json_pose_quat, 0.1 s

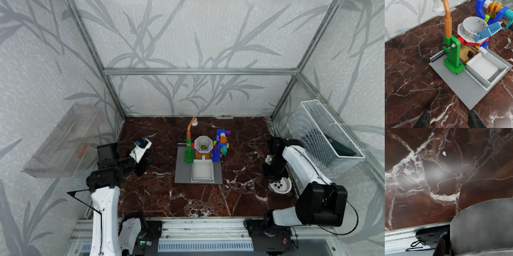R 181 -325 128, -25 -2 -97, -19 -98 7, 7. L 237 242 278, 63 -56 -54, -67 -74 -1, 37. Camera -111 61 894, 64 -1 -77, -1 -100 0
{"right": {"position": [0.181, -0.325, 0.128], "rotation": [0.023, 0.987, -0.099, -0.124], "gripper": 0.007}, "left": {"position": [0.237, 0.242, 0.278], "rotation": [0.167, 0.819, -0.316, 0.448], "gripper": 0.037}}

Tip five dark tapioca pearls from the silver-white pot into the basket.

{"right": {"position": [0.211, -0.312, 0.172], "rotation": [0.030, 0.981, -0.189, -0.038], "gripper": 0.000}, "left": {"rotation": [0.167, 0.819, -0.316, 0.449]}}
